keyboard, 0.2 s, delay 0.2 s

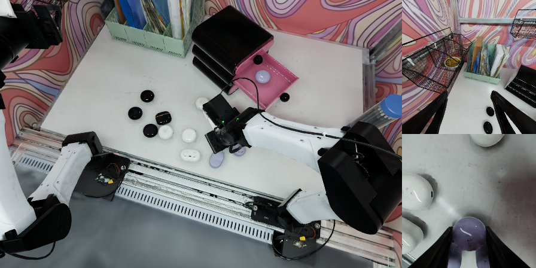R 64 675 267, -14 96 25, 87 0 49, 50. L -330 309 401, 4 27 96, 100 0 -4, 71. Camera 696, 0 92 39, 100 0 0

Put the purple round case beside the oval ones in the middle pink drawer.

R> d17 r27 w21 i2 e7 j2 x24
